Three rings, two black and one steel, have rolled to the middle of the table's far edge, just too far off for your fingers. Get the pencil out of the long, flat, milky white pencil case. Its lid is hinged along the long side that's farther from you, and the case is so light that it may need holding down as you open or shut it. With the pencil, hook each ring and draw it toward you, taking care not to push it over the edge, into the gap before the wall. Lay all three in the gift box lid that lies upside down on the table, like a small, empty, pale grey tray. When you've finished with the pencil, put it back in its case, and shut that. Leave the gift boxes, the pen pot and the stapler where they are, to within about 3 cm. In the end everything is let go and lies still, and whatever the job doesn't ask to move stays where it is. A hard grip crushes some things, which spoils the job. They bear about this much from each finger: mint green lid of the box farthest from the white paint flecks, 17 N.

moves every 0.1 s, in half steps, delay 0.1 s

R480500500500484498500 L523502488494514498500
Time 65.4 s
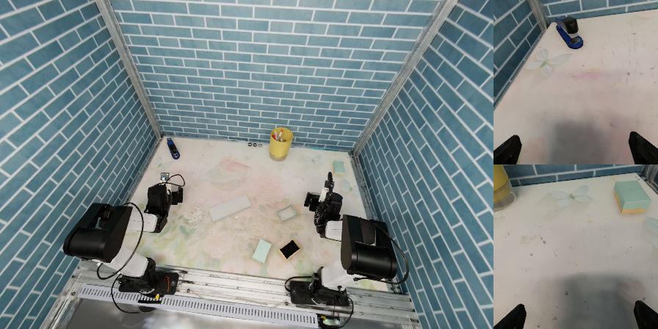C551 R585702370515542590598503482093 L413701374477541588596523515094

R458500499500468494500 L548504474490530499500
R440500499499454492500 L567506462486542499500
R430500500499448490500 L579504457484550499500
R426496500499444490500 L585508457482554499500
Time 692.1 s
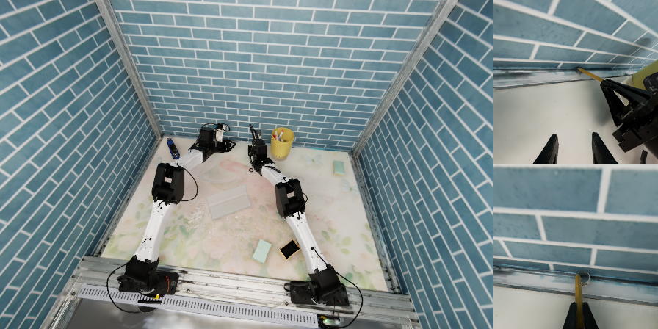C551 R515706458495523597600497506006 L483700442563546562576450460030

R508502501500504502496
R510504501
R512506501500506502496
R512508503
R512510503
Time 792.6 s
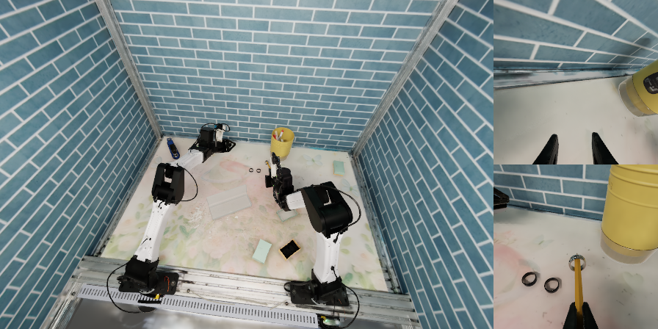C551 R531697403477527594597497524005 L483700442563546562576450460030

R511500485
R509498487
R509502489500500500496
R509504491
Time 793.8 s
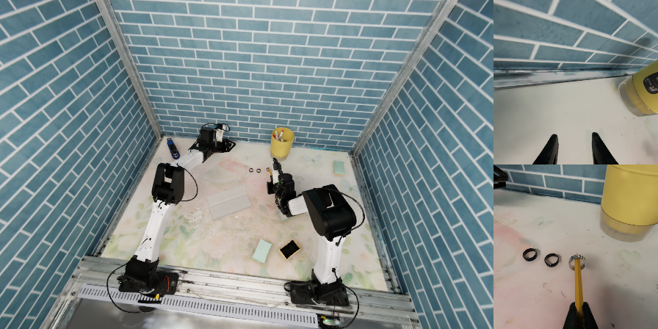C551 R532702396477533592597497525005 L483700442563546562576450460030

R502494506
R502494506
R502494506
R502494506
R502496504
hold
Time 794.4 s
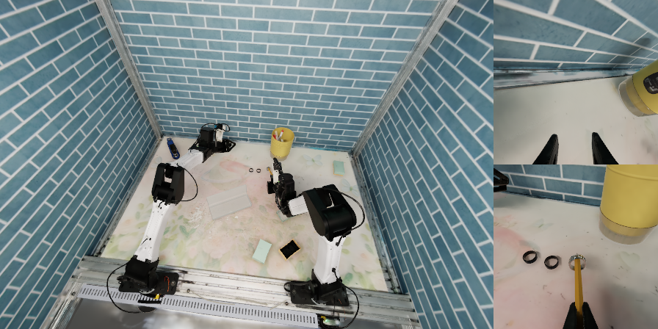C551 R533701397477531592597497525005 L483700442563546562576450460030

hold
R500504500
R500506500
R502506500
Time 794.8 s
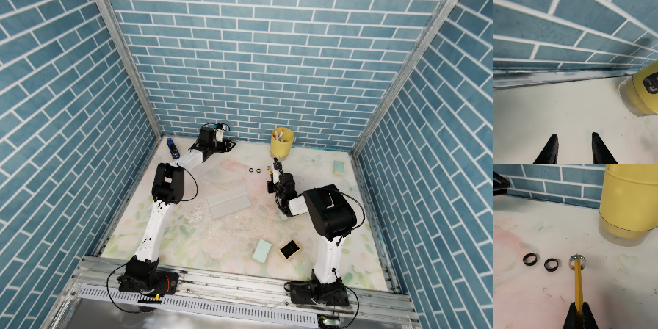C551 R533700397477530592597497525005 L483700442563546562576450460030

R502506500
R500512500
R500518498
R500524498
R500532498
R500534498494500498496
R500532498492500499496
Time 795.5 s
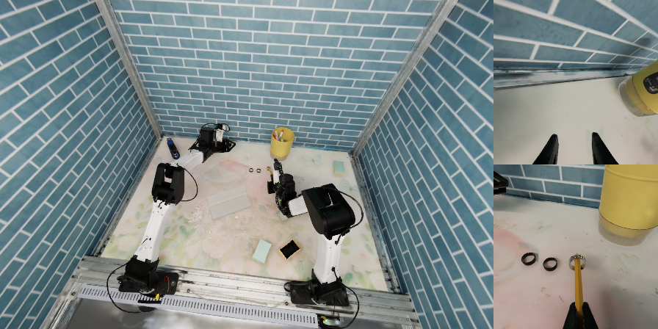C551 R533702397477530593597497525005 L483700442563546562576450460030

R500524500492500499496
R500522500490500497496
R498520504486500497496
R499520508480500496496
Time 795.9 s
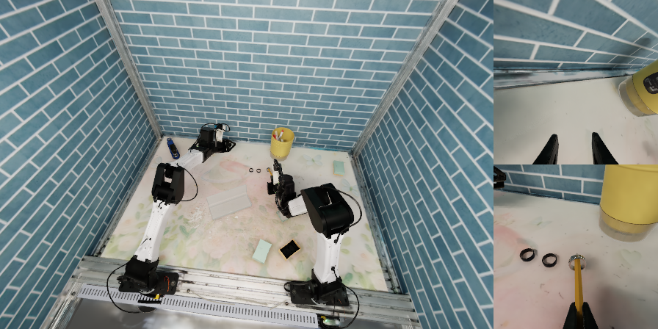C551 R533703397477531592597497525005 L483700442563546562576450460030

R497512512477500494496
R497508514473500494496
R497506510471500494496
R499502508471500494496
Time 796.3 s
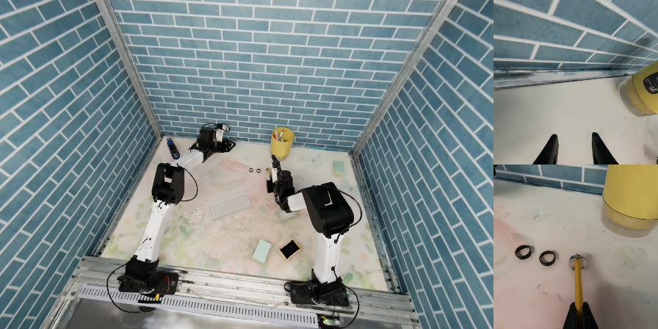C551 R532705400478540589597497525005 L483700442563546562576450460030

R500500502471500494496
R500496500473500494496
R500494496475500494496
R500490494480500496496
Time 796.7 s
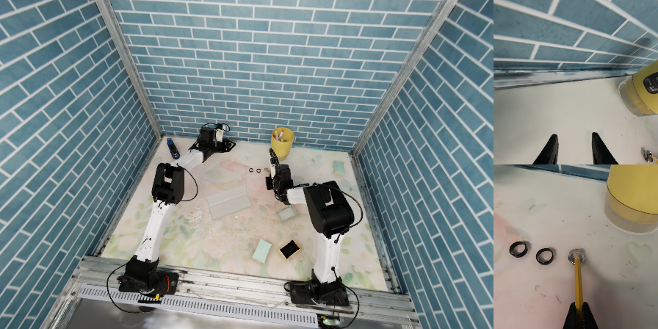C551 R532706401479551584597498526005 L483700442563546562576450460030

R501490492482502495496
R501488490486502497496
R501490490488500497496
R501492490492500499496
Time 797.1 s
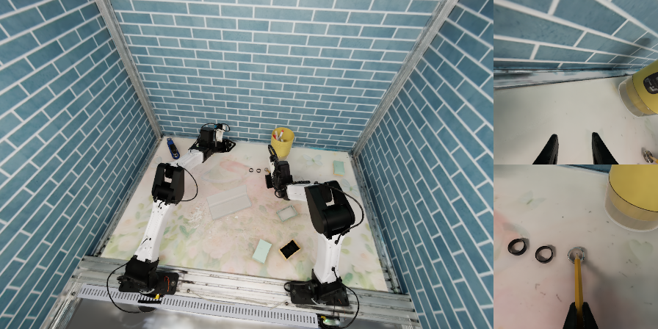C551 R532706402480556580597498526005 L483700442563546562576450460030

R499492492494500498496
R500492494494500498496
R502492494
R500494494
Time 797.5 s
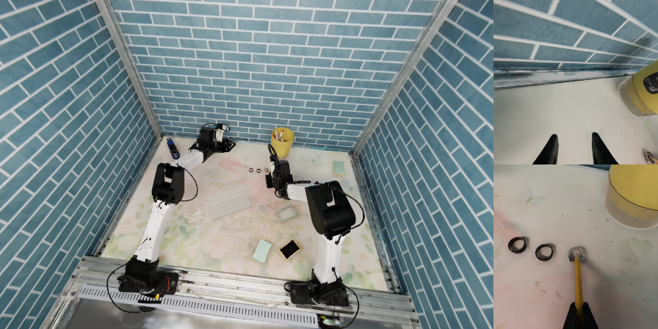C551 R532706401480557579597498526005 L483700442563546562576450460030

R500494496
R500496500
R498496502
R498496502
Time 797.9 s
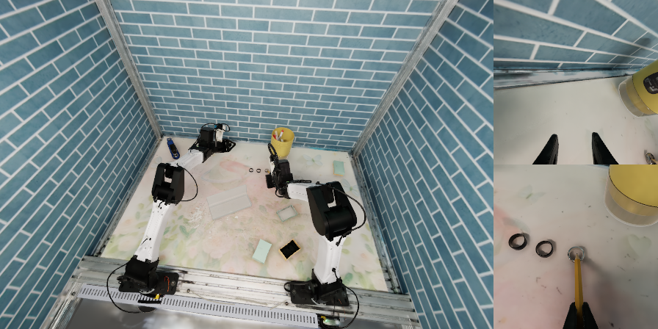C551 R532705400481560578597498526005 L483700442563546562576450460030

R498496502
R498496502
R498496502
hold
R498496502
R500496502
hold
R500484504 L497474488500506506500
R498470504 L494448474503510510500
R498458504 L491420463503514514500
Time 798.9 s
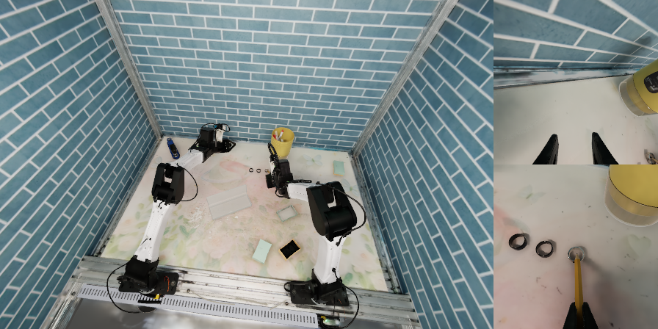C551 R532705400481560578597498526005 L483700442563547562577450459030

R500464504 L495410466507514511500
R503470492500494498496 L492398454509518511500
R504478480500486494496 L487412439507520513500
R506480473497482492496 L484434429503520516500
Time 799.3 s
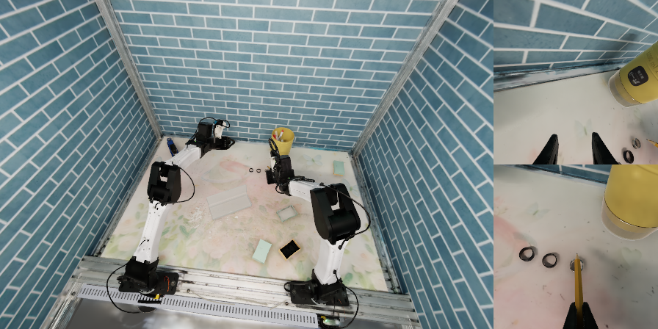C551 R532697401479557579596498527005 L482690437564550559577456454030

R509480465499474490496 L477452420501520518500
R510490455499470486496 L475468414503520518500
R510500447497464484496 L470478404503520518500
R505512457495472486496 L478482432503516512500
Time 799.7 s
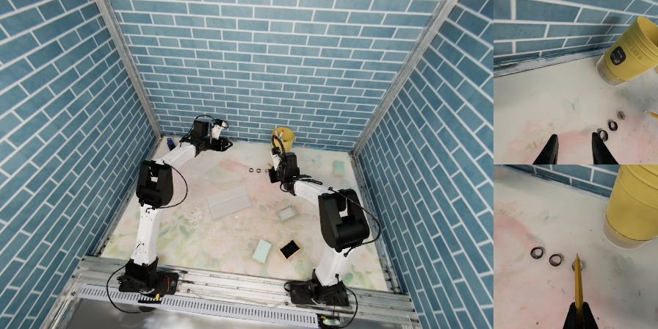C551 R533690399474555579594495534005 L480684427565554554576462447030

R503510460495470486496 L479478434507516511500
R501510458495468486496 L478478430507516511500
R504508450497466486496 L472486408505518514500
R503510458497472488496 L480476431507516509500
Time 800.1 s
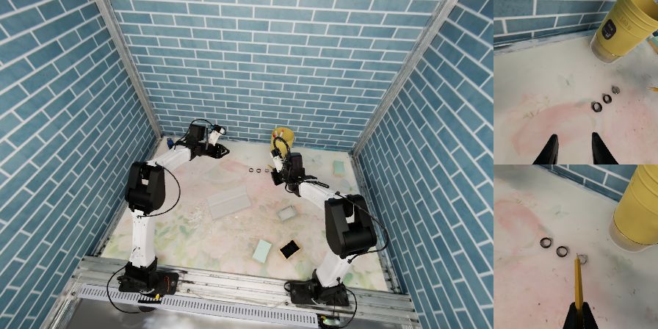C551 R533686394466556576587489548005 L476685414564560548574467442030

R498512456497470488496 L478474432509516509500
R494516454497468486496 L478480426507518511500
R494516448495464486496 L472490408503520514500
R494516456495472488496 L478486428503516510500
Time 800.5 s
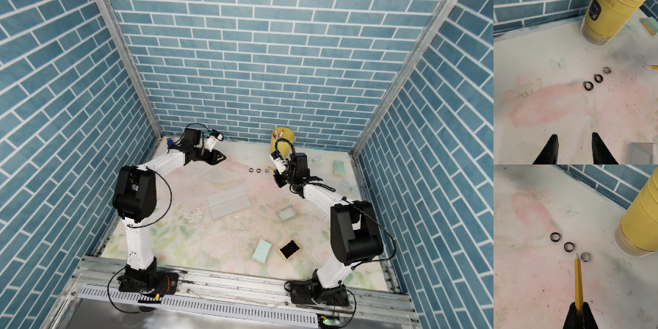C551 R533684390459555573581485557005 L473683405564562546572473436030

R490518457497470488496 L480484425505516510500
R488522455497468488496 L477490420505516512500
R488524449495464486496 L474496404501518514500
R490524457495472488496 L480494423501516512500
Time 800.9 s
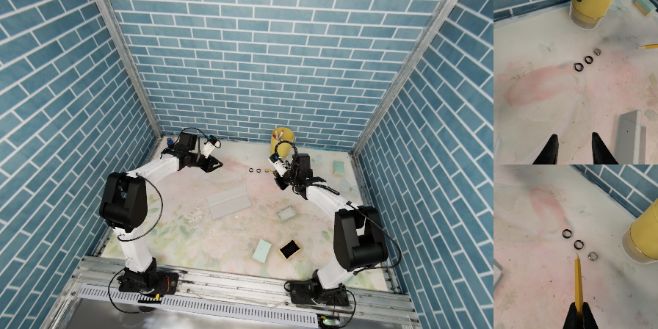C551 R532682385453556568572479566005 L470682394563565543569478431030

R486524455495470488496 L480492423503516512500
R482526453497468488496 L477498418501518514500
R478530448497464488496 L474504400499518516500
R480530453495470490496 L480500421499516512500
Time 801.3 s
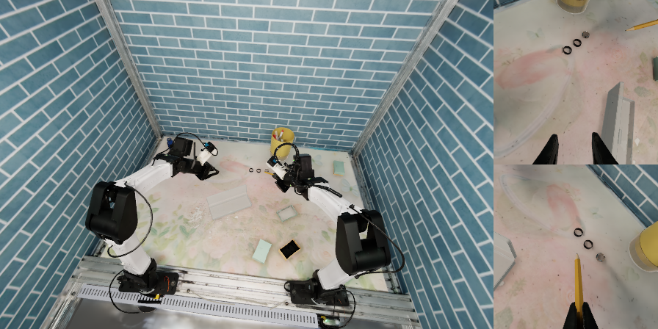C551 R531681381447557563562475575005 L466680383562568539565483426030

R480530451495470490496 L477500420501514514500
R478528450495468490496 L475506416499516514500
R473528444495464488496 L472510400497518518500
R476528452495470490496 L478506422499514514500
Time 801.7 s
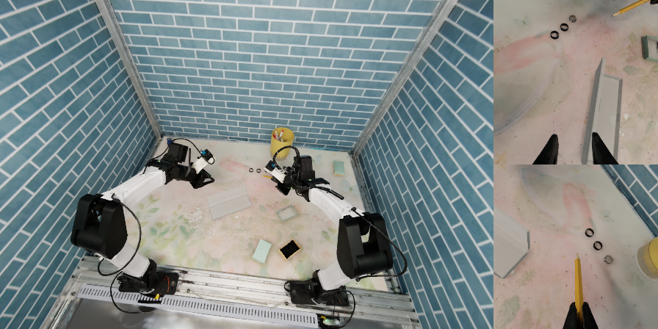C551 R529681376442559557550470581005 L462679370561571536560489420030

R472528448495468490496 L477508420499514516500
R470528446495464488496 L479518411497516516500
R467528438495460488496 L476522398495518518500
R461528437497458486496 L476538400498520520500
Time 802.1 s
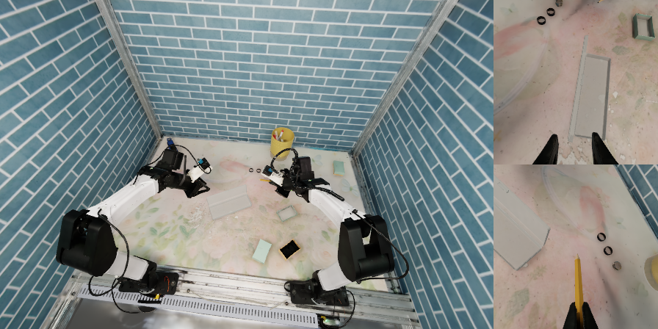C551 R526681372438561550537466587005 L459679359558574533555494417030

R457526437497456486496 L476554408498522522500
R457524441497458488496 L477564420496520522500
R451526446497460488496 L481576433496520520500
R444522452499460490496 L483580443500520520500
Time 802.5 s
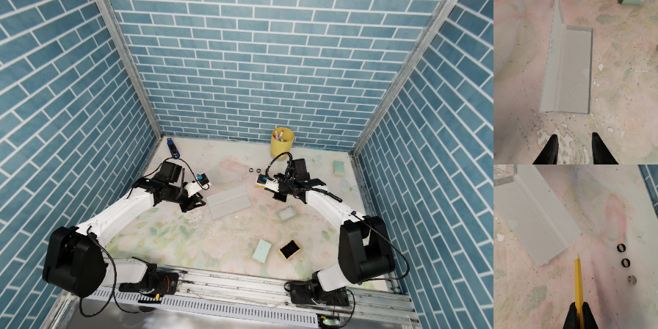C551 R520683365434564539519464591005 L456686347554579528547499412030

R436520457499460490496 L486586449501520518500
R451520468497470492496 L491560467505516514500
R443530468497468490496 L495528484507510507500
R437540467495468486496 L500506498506506504500
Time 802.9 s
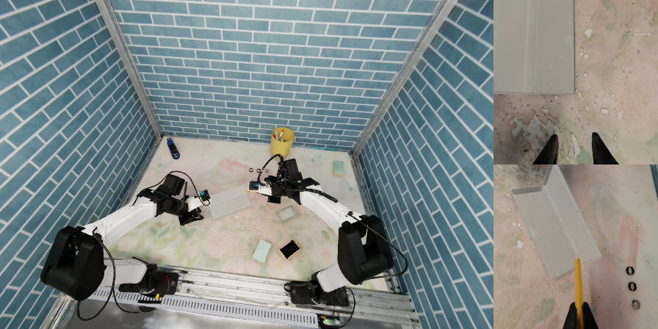C551 R513682360431565532503459591005 L453697339550584522540500408030

R429544466495466486496
R452540474493474489496 L500502494
R464538479493480489496 L501502490
R470536482493482487496 L501502490
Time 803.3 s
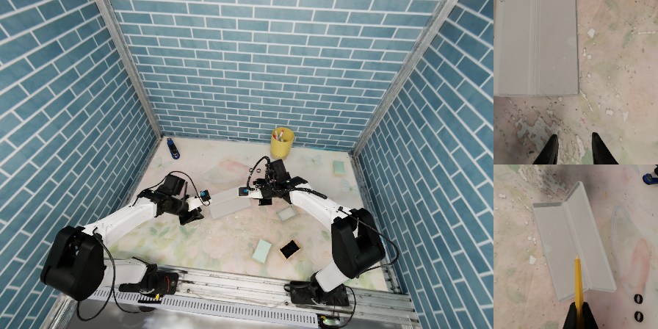C551 R503684357430568522488458590005 L453698340549584524539504408030

R466536479495482488496 L499502490
R470538478493482489496 L497504492
R478540480493486489496 L497504492
R481538484493488489496 L497504492
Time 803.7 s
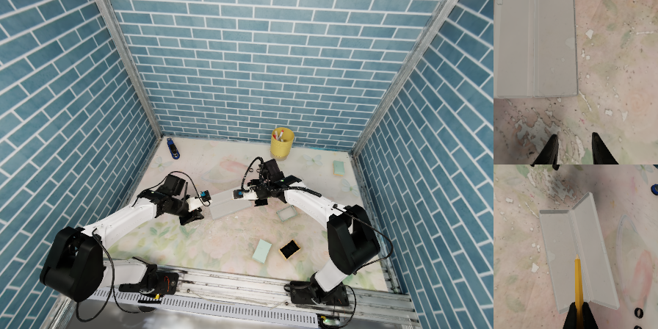C551 R498684355430569518480457588005 L453697340549584524538504407030

R483536483493488489496 L498504494
R483536483493488491496 L498502496
R483536483491488491496
R487538483491490491496
